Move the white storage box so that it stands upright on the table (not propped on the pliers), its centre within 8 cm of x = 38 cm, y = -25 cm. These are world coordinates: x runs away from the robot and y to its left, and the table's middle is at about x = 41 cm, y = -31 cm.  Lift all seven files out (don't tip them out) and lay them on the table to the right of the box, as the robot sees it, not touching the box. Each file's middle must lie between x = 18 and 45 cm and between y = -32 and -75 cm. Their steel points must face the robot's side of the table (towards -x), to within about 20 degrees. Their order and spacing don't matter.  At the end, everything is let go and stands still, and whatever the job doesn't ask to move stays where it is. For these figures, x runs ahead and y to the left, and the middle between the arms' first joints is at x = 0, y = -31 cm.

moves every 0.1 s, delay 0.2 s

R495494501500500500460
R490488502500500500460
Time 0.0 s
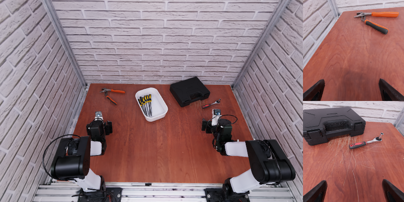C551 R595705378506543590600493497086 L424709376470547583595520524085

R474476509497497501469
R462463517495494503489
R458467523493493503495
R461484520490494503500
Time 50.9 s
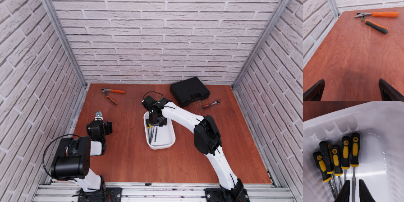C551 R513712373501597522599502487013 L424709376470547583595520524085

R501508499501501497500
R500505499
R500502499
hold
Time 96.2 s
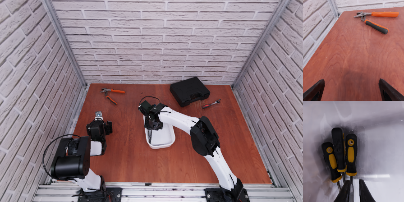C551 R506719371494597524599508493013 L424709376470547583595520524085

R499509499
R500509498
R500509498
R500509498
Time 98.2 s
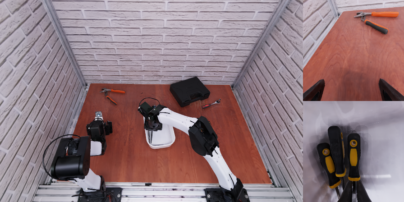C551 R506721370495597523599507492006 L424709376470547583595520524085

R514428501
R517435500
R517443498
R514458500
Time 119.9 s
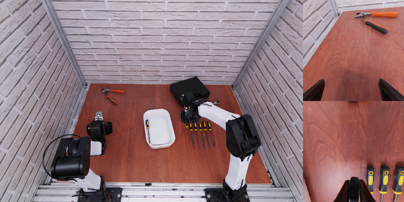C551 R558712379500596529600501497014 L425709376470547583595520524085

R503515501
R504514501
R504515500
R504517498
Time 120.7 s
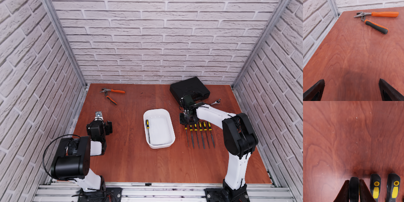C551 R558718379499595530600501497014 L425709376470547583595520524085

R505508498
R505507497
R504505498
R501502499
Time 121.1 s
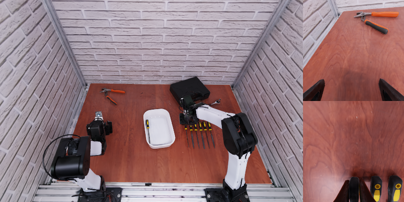C551 R558720379500596529600501498014 L425709376470547583595520524085

hold
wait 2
R500500500500500499514
R500499500500500499509
R500499500500500500507
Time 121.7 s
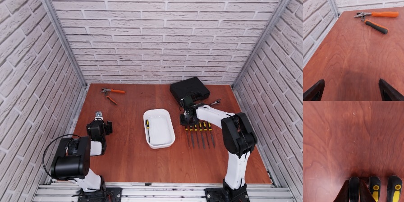C551 R559721379500596528600500498014 L425709376470547583595520524085

hold
hold
hold
hold
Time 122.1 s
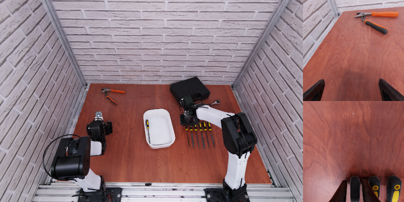C551 R559721379501596528600500498023 L425709376470547583595520524085

R499492500
R499484500
R494464497500498502500
R487445495500497505500
R473434489500495507500
R460430482500494509500
R452448478498494509490
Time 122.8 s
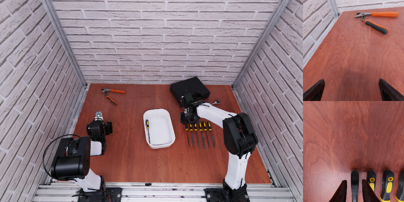C551 R559714379500596527600500498023 L425709376470547583595520524085

R452467477496496508490
R456481480495498506494
R471489486496500505500
R469495490496500505500
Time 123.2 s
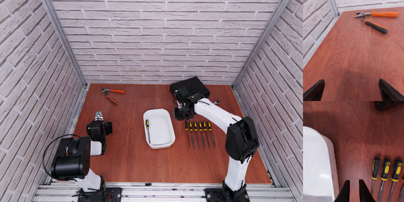C551 R544699375491596528600507507013 L425709376470547583595520524085

R465500491496500505500
R456499493496499506500
R463497493497499505500
R464496492497499505500
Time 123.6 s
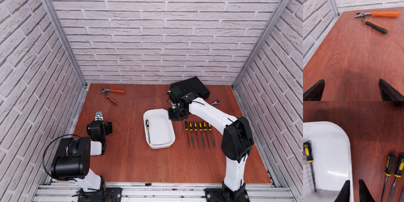C551 R534697373488596526599510508013 L425709376470547583595520524085

R463496493497500505500
R456496494497499506500
R465498493497499505500
R466503491497499505500
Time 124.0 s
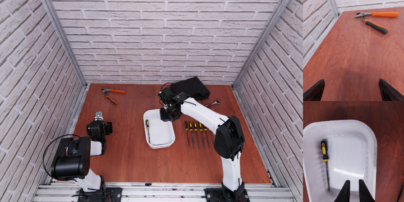C551 R522697372484596524598514511013 L425709376470547583595520524085

R465507491497500505500
R459509494497499506500
R462517493498499505500
R472521495498500505500
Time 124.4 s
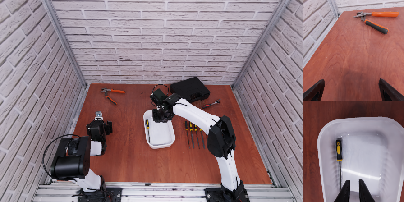C551 R512699371480596522598517513013 L425709376470547583595520524085

R482521498499501504500
R487520500500502504500
R489519499500501503500
R489516498
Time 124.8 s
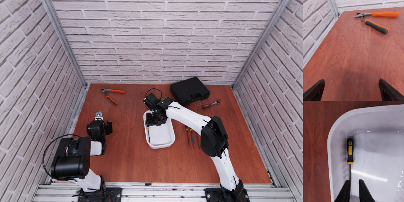C551 R504705369478595520597520514013 L425709376470547583595520524085

R489513498
R490511498
R491512498
R492513498
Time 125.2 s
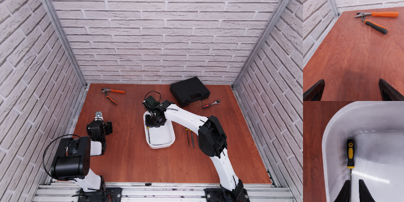C551 R503710369477595521597520514013 L425709376470547583595520524085

R493513497
R494511497
R494507497
R494504498
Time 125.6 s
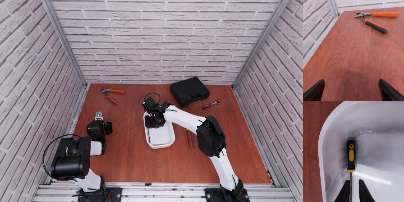C551 R502712370477595521597521514013 L425709376470547583595520524085

R495504497
R495504497
R495504497
R496504497
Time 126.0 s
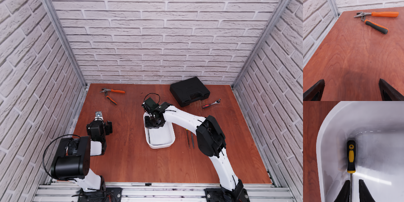C551 R502713370476595521597521514013 L425709376470547583595520524085

R498503497
R499501498
hold
hold
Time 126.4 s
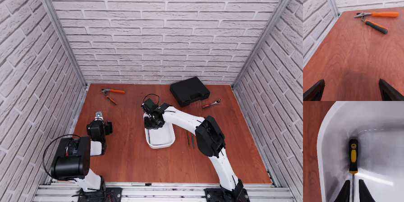C551 R501714369476595521597522513013 L425709376470547583595520524085

hold
R499504498
R499508496500501500500
R499511494
R499509495
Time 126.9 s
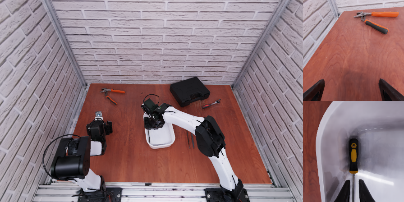C551 R501715369476595520597522513013 L425709376470547583595520524085

R498507499
R497505501
R497506502
R498506502
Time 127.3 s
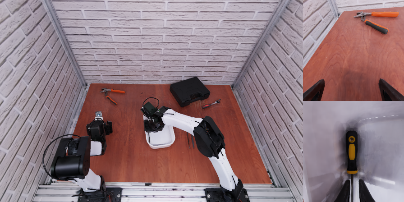C551 R500719366476595519597522513013 L425709376470547583595520524085

R499507501
R500506501
R501503501
hold
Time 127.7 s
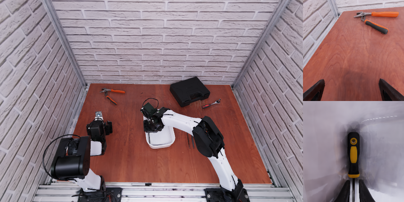C551 R499720367475595520597523512013 L425709376470547583595520524085

hold
hold
R501501500500501499487
R501501500500501499487
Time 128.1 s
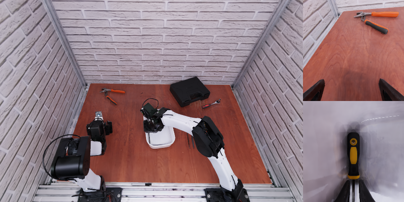C551 R499720367475595520597523512013 L425709376470547583595520524085

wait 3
R502494501
R504488501
R508471501
R511453502
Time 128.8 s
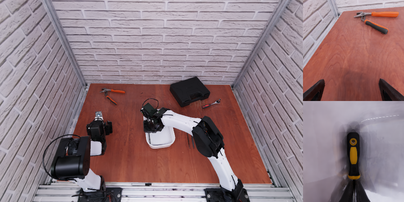C551 R499721367475595520597523512003 L425709376470547583595520524085

R513437504
R513424506503500502497
R513428505503499503497
R513439504503499503497
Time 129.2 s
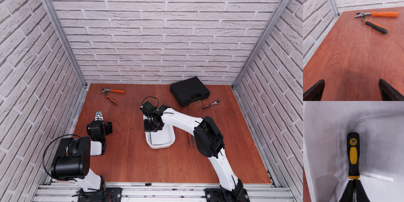C551 R501715366478596517597520511003 L425709376470547583595520524085

R512459501
R510474499
R506478500
R504477502502499502497
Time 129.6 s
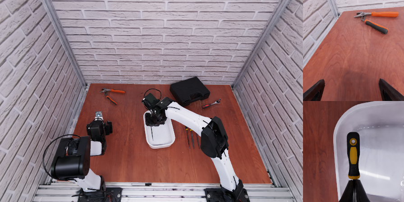C551 R503703367478596519597521511003 L425709376470547583595520524085

R503477503503499503497
R502477504503499503497
R501478504503499504497
R500481503503499503497
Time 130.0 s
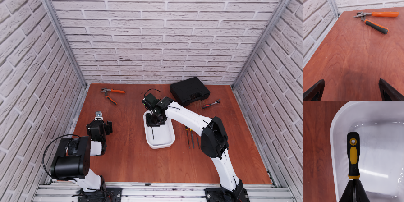C551 R504702366479596518597519511003 L425709376470547583595520524085

R499489502502500502497
R499497500
R499503499
R499504498
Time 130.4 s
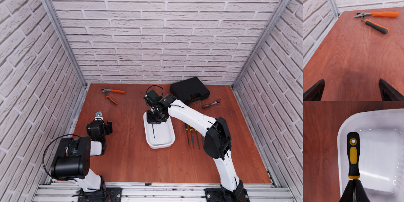C551 R504696367476595521597522512003 L425709376470547583595520524085

R499505498
R500504499
R500504500
R500504499
R500504499
R500504500
R501504500
R500504500
R500504499
R500504499
R500504500
R500504500
R500503500
R508502499500501498497
R516501499500502496497
R530497499500503495497
R540487501502504495497
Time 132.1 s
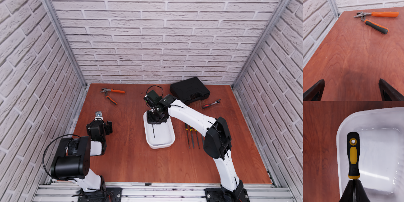C551 R505698367477595520597521512003 L425709376470547583595520524085

R547479503504504495497
R548472503506503496497
R547473501506502496497
R548478499505501495497
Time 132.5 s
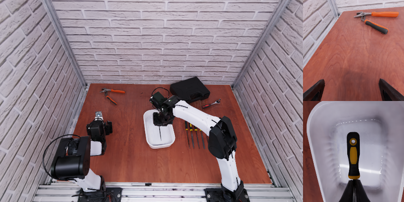C551 R516700366484597518599516506003 L425709376470547583595520524085

R535483500504500496497
R536486500503500496497
R538488499503500495497
R546489497503500495497
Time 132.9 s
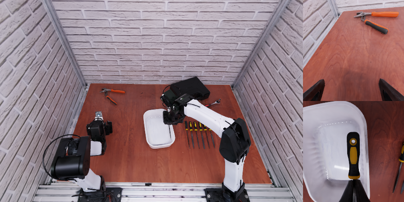C551 R529696365487597520599512503003 L425709376470547583595520524085

R536487500504500496497
R534495500505500496497
R532504499505500495497
R535512497504500495497
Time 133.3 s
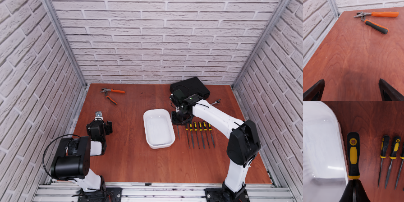C551 R541696364492598519600509500003 L425709376470547583595520524085

R525519502505501495497
R514523508507501496497
R504526509507501496497
R500519510506500497497
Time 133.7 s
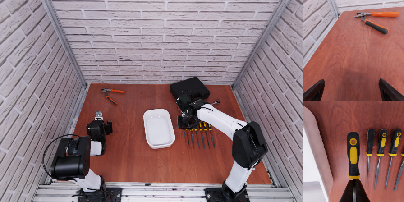C551 R551704361497598518600503498003 L425709376470547583595520524085

R498519510506500498497
R498519508505500498497
R499519505503500498497
R499517505503500498497
